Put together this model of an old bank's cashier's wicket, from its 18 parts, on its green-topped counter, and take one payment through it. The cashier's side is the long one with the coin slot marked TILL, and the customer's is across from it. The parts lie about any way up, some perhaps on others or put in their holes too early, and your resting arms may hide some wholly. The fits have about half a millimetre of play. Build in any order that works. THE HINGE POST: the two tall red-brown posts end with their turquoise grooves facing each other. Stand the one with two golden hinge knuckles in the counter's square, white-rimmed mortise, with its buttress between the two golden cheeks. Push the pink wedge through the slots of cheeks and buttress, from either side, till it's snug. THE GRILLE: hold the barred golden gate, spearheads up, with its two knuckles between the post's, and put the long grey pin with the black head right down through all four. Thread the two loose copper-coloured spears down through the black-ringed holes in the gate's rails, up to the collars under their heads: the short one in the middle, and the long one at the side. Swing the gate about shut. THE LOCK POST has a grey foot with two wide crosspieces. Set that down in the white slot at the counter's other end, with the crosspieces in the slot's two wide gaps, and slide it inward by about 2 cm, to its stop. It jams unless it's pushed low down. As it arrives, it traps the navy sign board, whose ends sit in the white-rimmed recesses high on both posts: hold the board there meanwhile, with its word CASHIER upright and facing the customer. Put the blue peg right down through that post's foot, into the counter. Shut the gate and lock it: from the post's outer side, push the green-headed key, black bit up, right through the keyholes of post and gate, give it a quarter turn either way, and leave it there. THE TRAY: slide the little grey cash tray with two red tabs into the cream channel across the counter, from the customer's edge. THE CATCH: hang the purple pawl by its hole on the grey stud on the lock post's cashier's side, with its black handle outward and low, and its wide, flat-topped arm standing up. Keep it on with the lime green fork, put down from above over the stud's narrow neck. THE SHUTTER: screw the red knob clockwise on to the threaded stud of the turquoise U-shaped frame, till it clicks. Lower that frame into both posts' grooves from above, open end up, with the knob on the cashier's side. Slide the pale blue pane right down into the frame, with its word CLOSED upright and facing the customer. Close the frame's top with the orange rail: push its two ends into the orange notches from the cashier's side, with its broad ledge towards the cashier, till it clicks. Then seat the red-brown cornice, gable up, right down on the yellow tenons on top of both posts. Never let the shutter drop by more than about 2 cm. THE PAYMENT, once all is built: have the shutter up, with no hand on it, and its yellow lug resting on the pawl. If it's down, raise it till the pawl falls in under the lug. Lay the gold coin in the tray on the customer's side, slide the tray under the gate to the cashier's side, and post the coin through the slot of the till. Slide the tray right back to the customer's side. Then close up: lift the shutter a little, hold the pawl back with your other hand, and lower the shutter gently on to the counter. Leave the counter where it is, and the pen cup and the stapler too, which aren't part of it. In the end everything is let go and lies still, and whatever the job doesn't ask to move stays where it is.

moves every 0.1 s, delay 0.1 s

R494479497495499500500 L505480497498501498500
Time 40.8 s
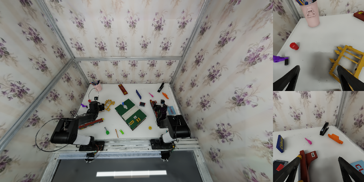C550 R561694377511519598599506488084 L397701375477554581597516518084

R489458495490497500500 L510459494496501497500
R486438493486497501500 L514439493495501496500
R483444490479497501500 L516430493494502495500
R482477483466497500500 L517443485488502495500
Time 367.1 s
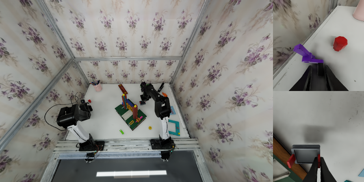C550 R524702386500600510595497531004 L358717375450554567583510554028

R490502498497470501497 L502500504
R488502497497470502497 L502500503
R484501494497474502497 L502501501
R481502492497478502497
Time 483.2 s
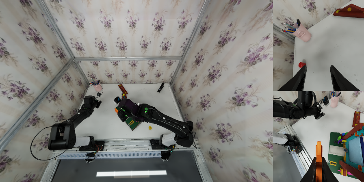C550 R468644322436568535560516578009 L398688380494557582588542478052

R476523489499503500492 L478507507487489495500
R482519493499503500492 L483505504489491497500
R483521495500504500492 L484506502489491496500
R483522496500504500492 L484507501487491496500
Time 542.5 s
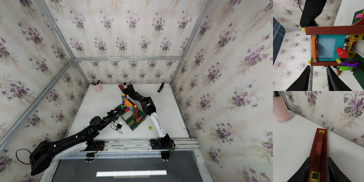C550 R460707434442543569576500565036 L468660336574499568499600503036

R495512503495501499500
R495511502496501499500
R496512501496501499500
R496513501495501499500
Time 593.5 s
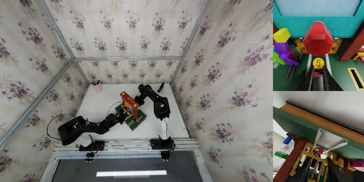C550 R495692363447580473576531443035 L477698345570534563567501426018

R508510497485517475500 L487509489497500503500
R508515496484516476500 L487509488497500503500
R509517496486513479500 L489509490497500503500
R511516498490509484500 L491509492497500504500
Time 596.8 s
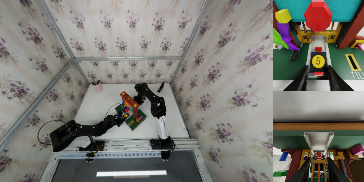C550 R496694362465588468567499425035 L472701340567543561567500426040

L504495503
L503495503
L503495503
L502495502
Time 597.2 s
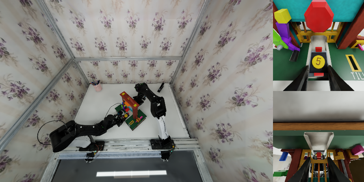C550 R496694362465588468567499425035 L472701340566544560567500426040

L502495502
L502495502
L502495501
L503496501
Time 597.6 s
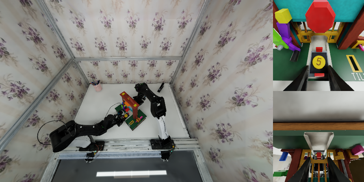C550 R496694362465588468567499425035 L472701340566545561568500427040

L503496501
L502496501
L503496501
L503496501
L502496501
L502496501
L502496500
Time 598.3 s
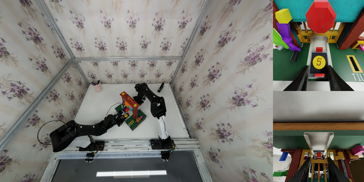C550 R496694362465588468567499425035 L472701341565544561568500427041

L502496500
L501497500
L501498500
hold
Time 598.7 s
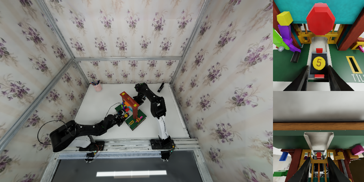C550 R496694362465588468567499425035 L472700341566543562568500427041

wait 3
L502500502
L505501504
L505501505
L506503504
L506503504501501500500
L504503503
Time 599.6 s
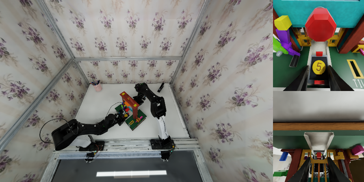C550 R496694362465588468567499425035 L474700342566543562568500427041

L503504502
L502503501
L501503501
L501503500
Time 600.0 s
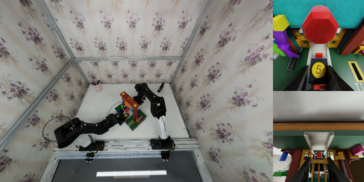C550 R496694362465588468567499425035 L475701343566542562568500427041

L500502500
L500502500
L500503499
L500503499
L500502499
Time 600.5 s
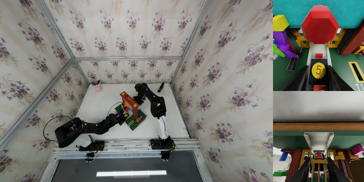C550 R496694362465588468567499425035 L475701343566542562568500427041

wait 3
L500501500
L500501501
L500501501499500500460
L499501501499500500460
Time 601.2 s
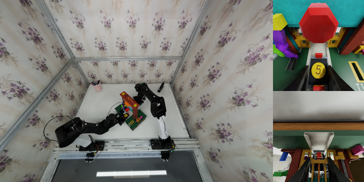C550 R496694362465588468567499425035 L475701343567542561567500426031

L499501501499499500470
L499501501500499500470
L499501501500499500470
L498501502
L499501501
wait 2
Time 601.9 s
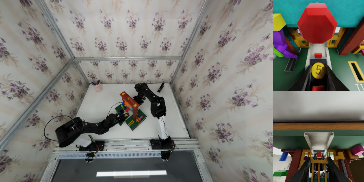C550 R496694362465588468567499425035 L476701343567542561567500426031

L499498501
L499495501
L498487500
L498480498
L497473497
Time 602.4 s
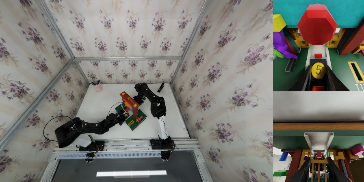C550 R496694362465588468567499425035 L476699343567542561567500426031

L497473497
L496486497
L497498497497500503490
L497505497497500503490
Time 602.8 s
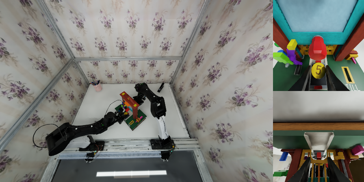C550 R496694362465588468567499425035 L476691343568539562567500426031

L497504498498500502490
hold
hold
L499498499
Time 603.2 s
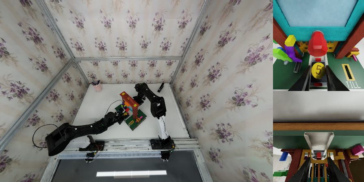C550 R496694362465588468567499425035 L475693342567542561567500426031

L500497500
L500496500
L500497500
L500498500
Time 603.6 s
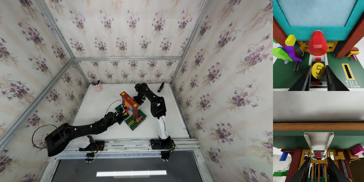C550 R496694362465588468567499425035 L475692342567542561567500426031

hold
hold
hold
L503499495501504507490
L505497490502508513490
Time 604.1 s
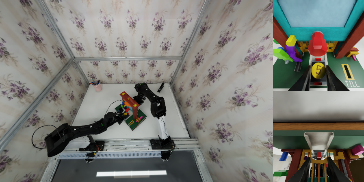C550 R496694362465588468567499425035 L475692342567542561567501426031

L505497486503512519490
L505501482503515522490
L502510480501516526490
L501516478500516528490
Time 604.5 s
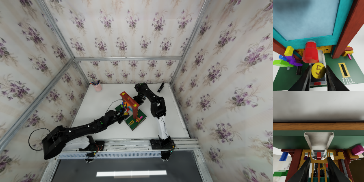C550 R496694362465588468567499425035 L477687341566548557560512421031

L500516476500517528490
L500515476500517528490
L499515477501517529490
L499516478501517529490
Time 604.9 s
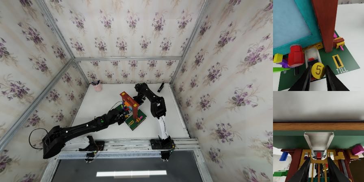C550 R496694362465588468567499425035 L479687335563562548542525413031

L498519479501516530490
L496519480501516530490
L496518481501516530490
L495517483501516529490
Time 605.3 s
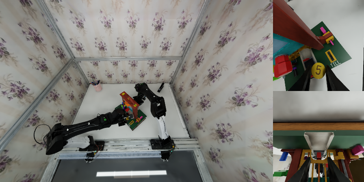C550 R496694362465588468567499425035 L482687329552576538517535408031

L495516484502516529490
L494516485502516530490
L494516486502516530490
L494515487502516530490
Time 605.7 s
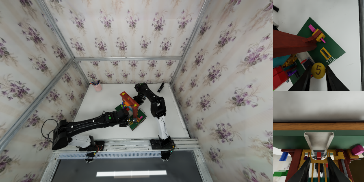C550 R496694362465588468567499425035 L485688326539586533494538408031

L493515489502516530490
L492515490502516530490
L492515492502516530490
L491515493502516531490
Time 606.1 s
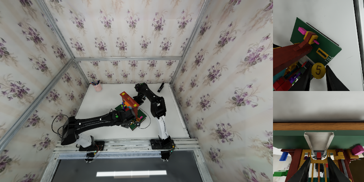C550 R496694362465588468567499425035 L487689324526591531475538411031

L491514494502516531490
L490513495502517531490
L489513496502517531490
L488513497501517532490
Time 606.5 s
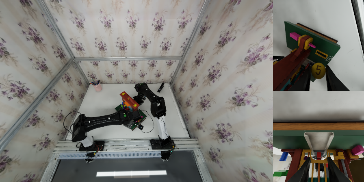C550 R496694362465588468567499425035 L490690324510595531454532417031

L487514498501517533490
L486514499501517533490
L485515499501515529490
L485515500501512525490
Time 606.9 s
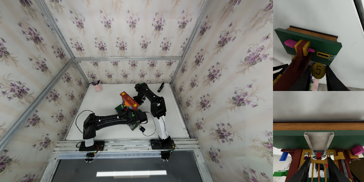C550 R496694362465588468567499425035 L492692325494594533436522426031

L486514500500509520490
L487511500500506516490
L488512499499504513490
L488513499499503512490
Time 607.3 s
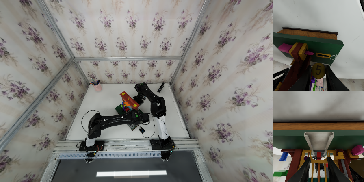C550 R496694362465588468567499425035 L492693326486592535429516431031

L489516500499502511490
L489516500499502510490
L489514500499502509490
L490511499499502509490
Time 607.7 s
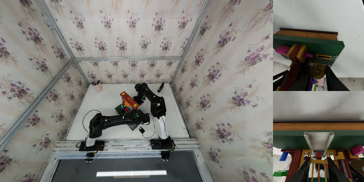C550 R496694362465588468567499425035 L492695327485592535428514432031

L489511498499501509490
L489511497499501509490
L489511497499501509490
L489510498499501508490
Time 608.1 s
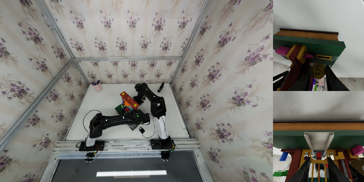C550 R496694362465588468567499425035 L492696327484592536428513432031

L490506498499501506490
L492503498499501504490
L494502498499500503490
L496501499
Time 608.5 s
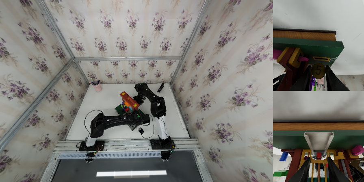C550 R496694362465588468567499425035 L490697327479591535427509433031

hold
hold
hold
hold
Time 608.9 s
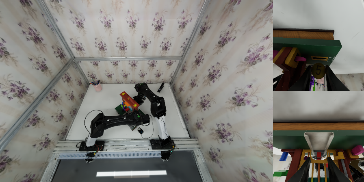C550 R496694362465588468567499425035 L489698326478591535427508433031

L501502499
L501503499
L501504499
L501505499
L502506499
L503507499
L504508500
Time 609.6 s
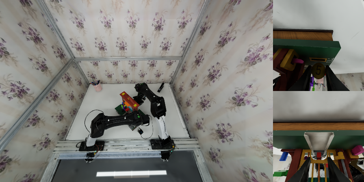C550 R496694362465588468567499425035 L488699326476591534426506433031

L505508500
L505508500
L505507500
L505507500
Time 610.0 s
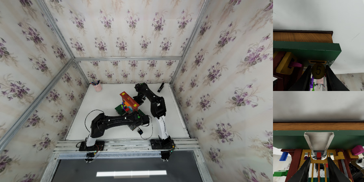C550 R496694362465588468567499425035 L488700326476591535426506433031

L505507500
L506507499500500497490
L506507499499500497490
L506507499499499497490
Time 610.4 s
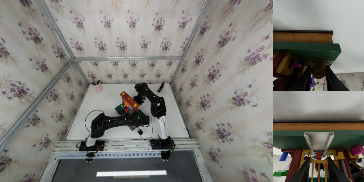C550 R496694362465588468567499425035 L488700326476590537425507434031

L506507499498499496490
L506507499498499496490
L505506499498499497490
L504506499498499497490
L504506499498499497490
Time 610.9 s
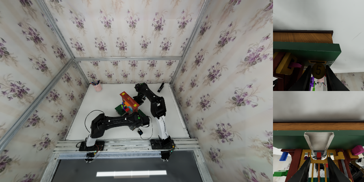C550 R496694362465588468567499425035 L488700326476590537425507434031

L504506499498499497490
L504506499498499498490
L504506499498499498490
L504506499498499498490
L505506499498499497490
L505505499498499497490
L505504499498499498490
L505503499498499498490
L506502499498499498490
L506502499498499497490
L507502498498499497490
L508502498498499497490
L508502498498499497490
L508502498498499497490
L508502498498499497490
L507502498498499497490
L506502498498499497490
L505502498
L505502498
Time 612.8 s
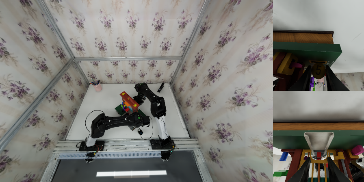C550 R496694362465588468567499425035 L489700326476590537426507433031

L504502498
L503502498
L502502498
L502502498
L502502498
L502502498
L502502499
L502502499
L502502498
L502502498
L502502498
L503502498
L503502498
L503502497
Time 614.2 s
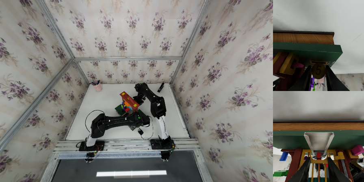C550 R496694362465588468567499425035 L490701326477591535426508433031

L501497498
L499495499
L499496499
L499497499
L499498500
L499499500
L499500500
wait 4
L499500500502501501514
L499500500501501501509
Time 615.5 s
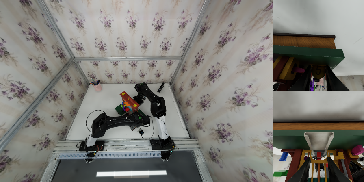C550 R496694362465588468567499425035 L490702326477591534427507432031

L499500500501501501508
L497501499
L497501500
L497501500
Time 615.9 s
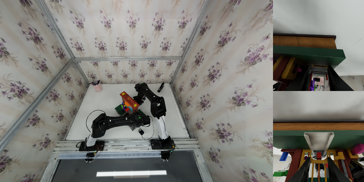C550 R496694362465588468567499425035 L491702326478591535427508433040

L497501500
L497501500
L497492497500499501500
L498484495500498500500
L492479492501502495500
L488475491503505489500
L478473494506507484500
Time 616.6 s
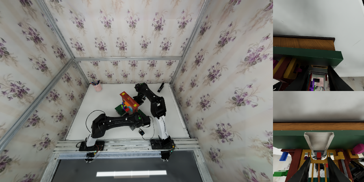C550 R496694362465588468567499425035 L491702324481592534427510433040

L475472499508509480500
L478473507511509477500
L481475512513509475500
L482478516513509474500
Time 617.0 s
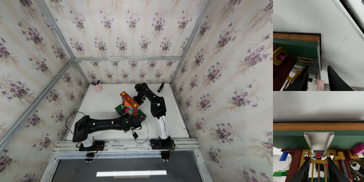C550 R496694362465588468567499425035 L480699319503593538425527440040

L481481519513508474500
L483482521514508474500
L486482522514509473500
L489483523514509473500
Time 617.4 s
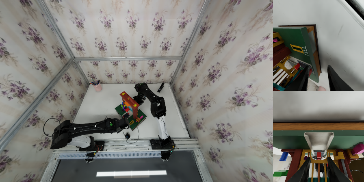C550 R496694362465588468567499425035 L470701321527586543429547448040

L491483524514510473500
L495483524514511473500
L498483524515511474500
L504480519513509480500
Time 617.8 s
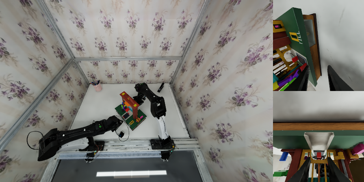C550 R496694362465588468567499425035 L463704326548575545439566456040

L508478517513509480461
L508476518513508480461
L503480518513506482484
L505479517512505485500
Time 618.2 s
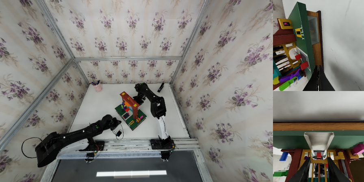C550 R496694362465588468567499425035 L462705329563564545448577463000

L509478516511505488500
L509480518510503490500
L506483518509501492500
L504485517508500493500
